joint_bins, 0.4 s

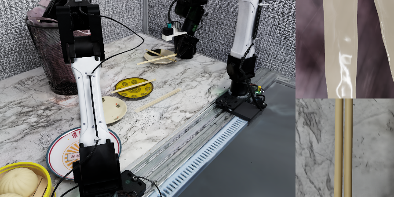R joints -15 95 62 -58 -25 -90, 287 -311 87, 11 41 -91, 96 -27 0, 9. L joints -32 144 152 -55 -51 117, 567 100 251, 78 43 -45, -60 72 -35, 14. Camera -282 464 516, 57 -60 -57, -72 -69 0

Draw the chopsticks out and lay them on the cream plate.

128 128 128 128 128 128 0 128 129 130 127 128 128 21
